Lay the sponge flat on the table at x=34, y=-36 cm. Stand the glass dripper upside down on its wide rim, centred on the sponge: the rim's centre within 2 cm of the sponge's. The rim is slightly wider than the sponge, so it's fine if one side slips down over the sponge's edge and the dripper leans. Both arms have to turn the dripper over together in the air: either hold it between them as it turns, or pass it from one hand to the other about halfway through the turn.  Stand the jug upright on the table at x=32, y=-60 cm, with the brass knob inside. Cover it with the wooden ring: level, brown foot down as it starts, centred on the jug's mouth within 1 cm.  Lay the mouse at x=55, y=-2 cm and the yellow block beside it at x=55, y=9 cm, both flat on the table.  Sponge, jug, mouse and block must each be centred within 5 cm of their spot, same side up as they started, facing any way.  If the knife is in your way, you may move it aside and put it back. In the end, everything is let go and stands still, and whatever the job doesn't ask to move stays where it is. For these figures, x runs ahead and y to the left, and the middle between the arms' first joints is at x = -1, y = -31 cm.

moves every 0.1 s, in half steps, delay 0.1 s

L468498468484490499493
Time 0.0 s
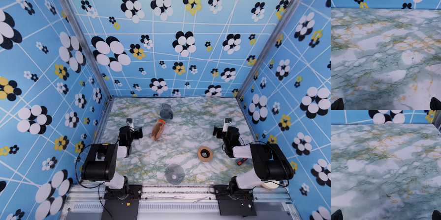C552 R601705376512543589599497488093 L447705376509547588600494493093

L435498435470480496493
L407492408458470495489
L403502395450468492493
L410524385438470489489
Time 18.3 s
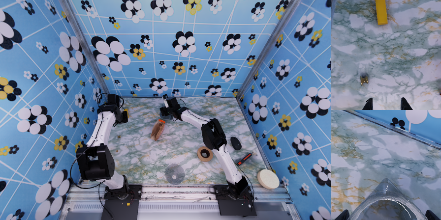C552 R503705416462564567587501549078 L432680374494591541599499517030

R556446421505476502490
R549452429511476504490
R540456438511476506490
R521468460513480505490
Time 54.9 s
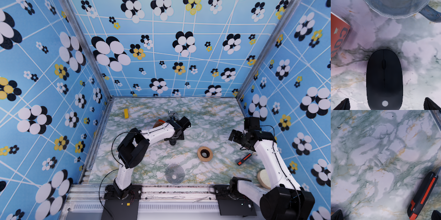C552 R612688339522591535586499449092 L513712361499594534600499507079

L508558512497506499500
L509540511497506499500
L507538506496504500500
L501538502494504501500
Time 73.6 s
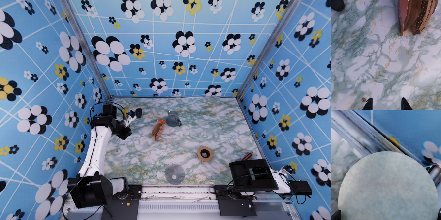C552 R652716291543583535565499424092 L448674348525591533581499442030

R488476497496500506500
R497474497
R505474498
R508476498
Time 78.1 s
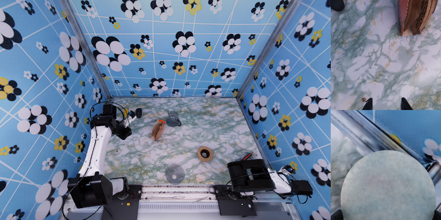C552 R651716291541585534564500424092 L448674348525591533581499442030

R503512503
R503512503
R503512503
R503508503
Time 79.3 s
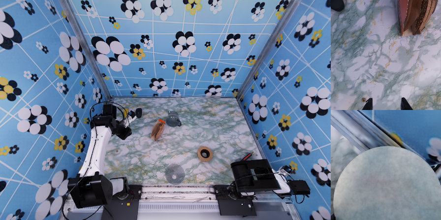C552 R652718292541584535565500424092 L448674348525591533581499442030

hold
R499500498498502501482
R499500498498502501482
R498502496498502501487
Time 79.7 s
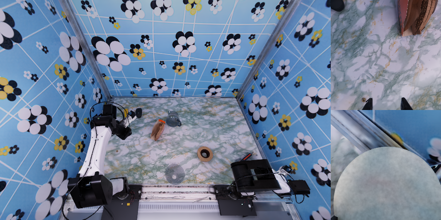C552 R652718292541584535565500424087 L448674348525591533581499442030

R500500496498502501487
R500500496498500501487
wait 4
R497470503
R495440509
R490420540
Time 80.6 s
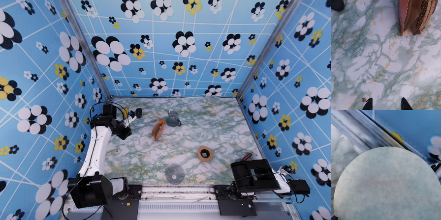C552 R651716292540585534565500424087 L448674348525591533581499442030

R485412573
R469432587503500503490
R463448574503506507490
R455460565503512507490
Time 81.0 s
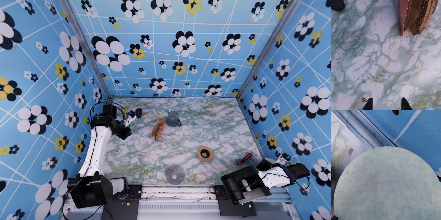C552 R648704305539584537571498429087 L448674348525591533581499442030

R449460565503512503490
R437464564504512500490
R433468559506514499490
R429474552508518498490
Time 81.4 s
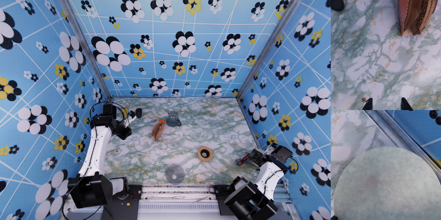C552 R635701318535586538575499433087 L448674348525591533581499442030

R430476550508520498490
R430476550508520498490
R431476551510522498490
R426476556512522497490
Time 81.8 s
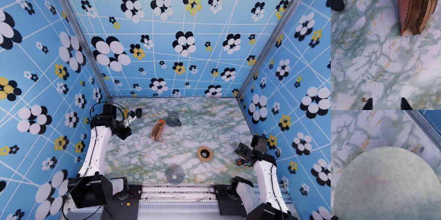C552 R619700327533586539577499436087 L448674348525591533581499442030

R420480561510522498490
R416480562512522497490
R414478568514522496490
R411480569516520497490
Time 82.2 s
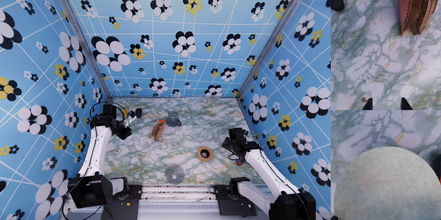C552 R602701336534587536578496437087 L448674348525591533581499442030

R407476571517520499490
R404480568515516500490
R399486564514514498490
R398494556513512499490
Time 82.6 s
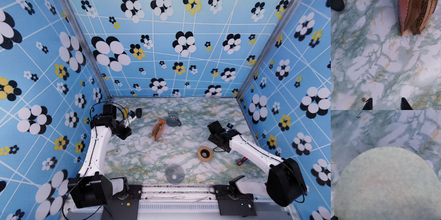C552 R584700347534586538577497436087 L448674348525591533581499442030

R398498551510510498490
R399502544510510498490
R397506540510508498490
R396512532510506498490
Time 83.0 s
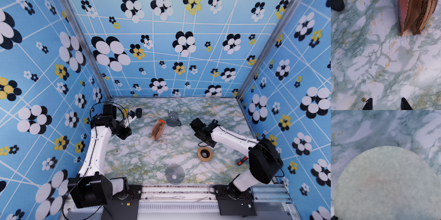C552 R564703354534586539577499437087 L448674348525591533581499442030

R396516528507506497490
R395518526506504495490
R394520524506504495490
R404522520506504495490
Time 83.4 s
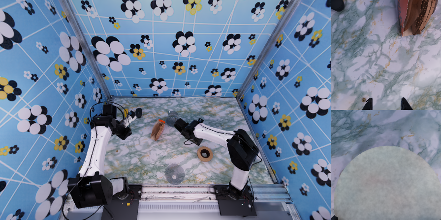C552 R544708359532585541578501438087 L448674348525591533581499442030

R414524515506504493490
R450530510506504493490
R477536506505504491490
R503530501503504492490
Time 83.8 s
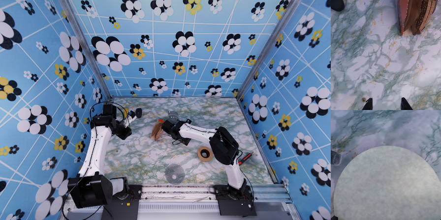C552 R532714361532585541578501438087 L448674348525591533581499442030

R504522505506504493490
R504516505506502495490
R506516504506502495490
R508514503506502493490
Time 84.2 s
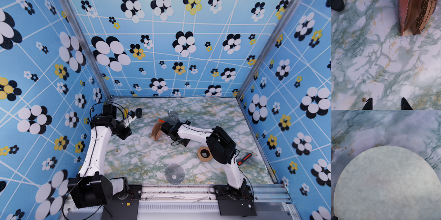C552 R531717361532585541578501437087 L448674348525591533581499442030

R510510502504502494490
R509508500503502492490
R509504500503502492490
R511504499503502492514
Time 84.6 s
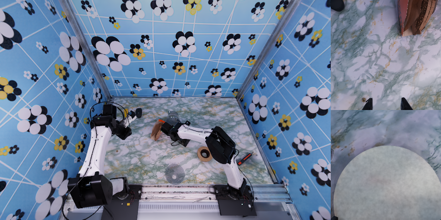C552 R531717361532585541578502437087 L448674348525591533581499442030

R511502499503502492507
R509500500504500494505
R508500498502500495500
R505502498
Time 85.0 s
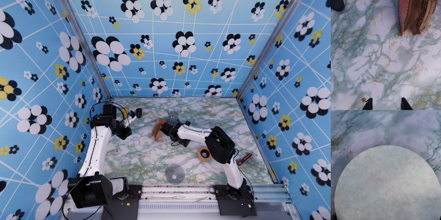C552 R532718362534584542577501436092 L448674348525591533581499442030

R503502497
R503502497
R503502497
R503502497
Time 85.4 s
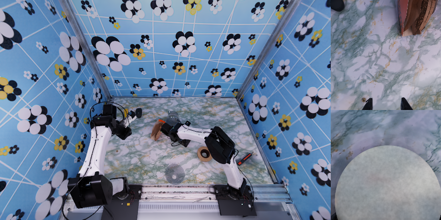C552 R532718362535584543577501436092 L448674348525591533581499442030

hold
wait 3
R497502497
R492506493
R489508490
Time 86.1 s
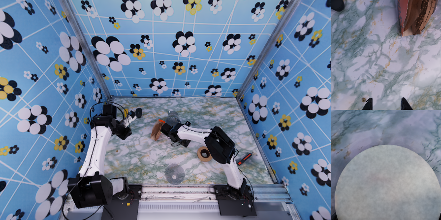C552 R532718361535584543577500437092 L448674348525591533581499442030

R487512486
R489504485
R489494485
R489464485
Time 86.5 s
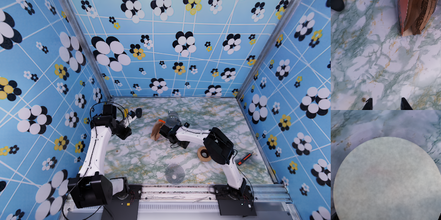C552 R530719359535584543578500437092 L448674348525591533581499442030

R486436484
R481416502505490502500
R478406519508478503500
R481406544512460501500
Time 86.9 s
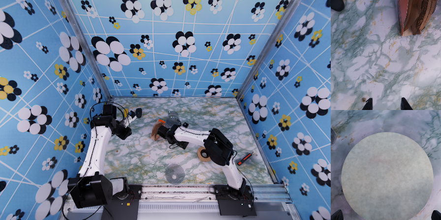C552 R528714357535583543580497440092 L448674348525591533581499442030

R475402566516446501500
R470402584520436504500
R473410594521432503500
R472414597523428503500
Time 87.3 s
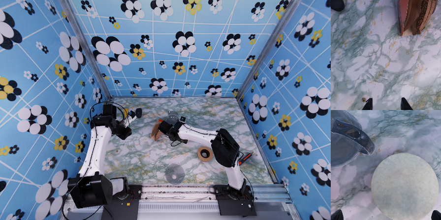C552 R526704365524581553593497463092 L448674348525591533581499442030

R461414597524424504500
R453412594523422507500
R446406593523420512500
R446406584523426512500
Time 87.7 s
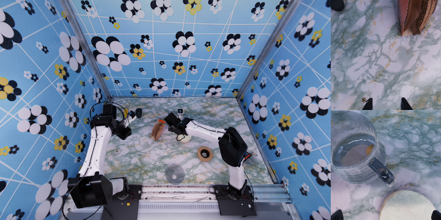C552 R525699378508578562600494495092 L448674348525591533581499442030

R446408575522430514500
R448412559522442514500
R450410549522454519500
R453410541523466520500
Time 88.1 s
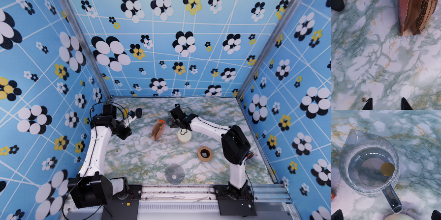C552 R524697385494578562598492520092 L448674348525591533581499442030

R458414537521474521500
R464418532519482522500
R468420530519486522500
R469422529519490522500
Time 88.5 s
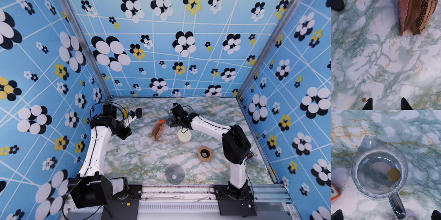C552 R522696386489578561596492527092 L448674348525591533581499442030

R471422529519492522500
R471422529519492522500
R477428526516494521500
R482444519514496516500
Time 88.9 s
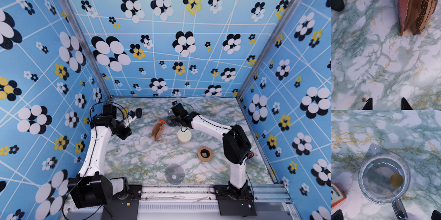C552 R519691388483575564595496530092 L448674348525591533581499442030

R489464509509498511500
R495488502
R497504499
R501512497
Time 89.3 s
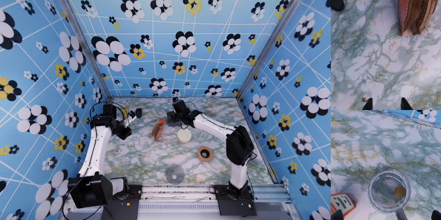C552 R518686390478571567595500531092 L448674348525591533581499442030

R503512497
R503510497
R503512497
R504510498
R504510498
R504510498
R503510497
R503510497
R502506499
R503504501
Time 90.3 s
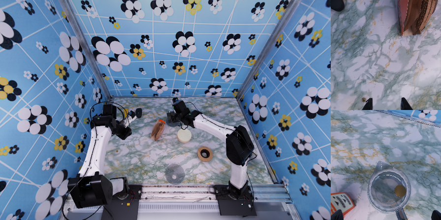C552 R518687389478571567595500531092 L448674348525591533581499442030

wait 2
R494542520
R491582542498502496500
R486602557
R486610561498500495500
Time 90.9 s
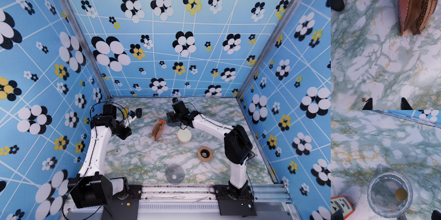C552 R517694393480572566595499530092 L448674348525591533581499442030

R483570554
R475524551507498506500
R473496543510498508500
R476496535508498507500
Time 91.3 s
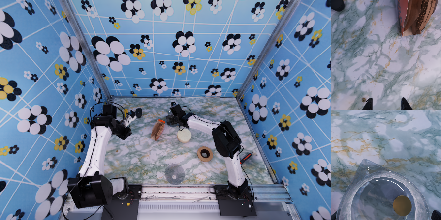C552 R516704399482573566596498529092 L448674348525591533581499442030

R487508524
R490514518
R492512512
R492508510
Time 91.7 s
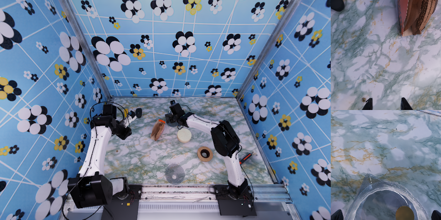C552 R516705400481572567596498529092 L448674348525591533581499442030

R492508510
R492506510
R493506508
R496506506
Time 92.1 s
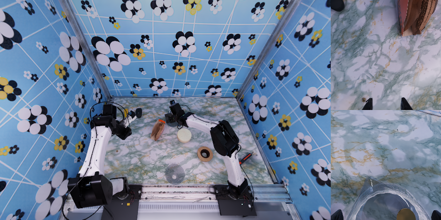C552 R515705401480572567596499529092 L448674348525591533581499442030

R497502503
hold
hold
hold
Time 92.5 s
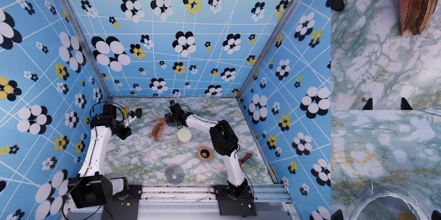C552 R514705402480572567595499530092 L448674348525591533581499442030

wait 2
R500500500500500500468
R500500500500500500468
R500500500499500498482
R500500500499500498482
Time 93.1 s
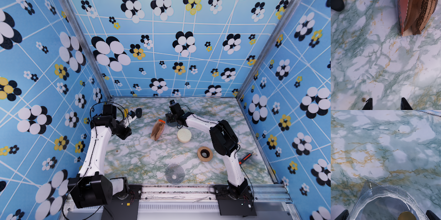C552 R514705402480572567595499530079 L448674348525591533581499442030

R502500499499500498482
R503500497
R503500497
R503500497
hold
R503500497
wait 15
R505472498
R506444495
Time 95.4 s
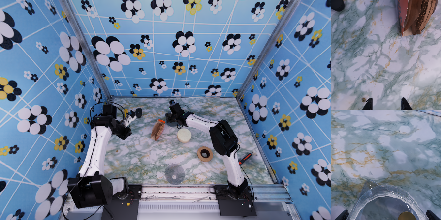C552 R514705402480572566595499530079 L448674348525591533581499442030

R521418488
R531392486
R541382488510500508490
R543382493515500513490
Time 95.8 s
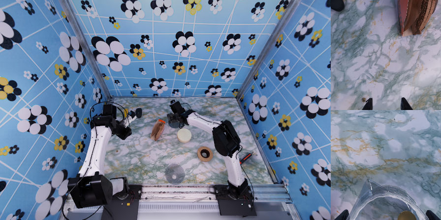C552 R520700397485578561595495530079 L448674348525591533581499442030

R557402485516500515490
R567426474513498514490
R587446460512496512490
R600448459515496513490
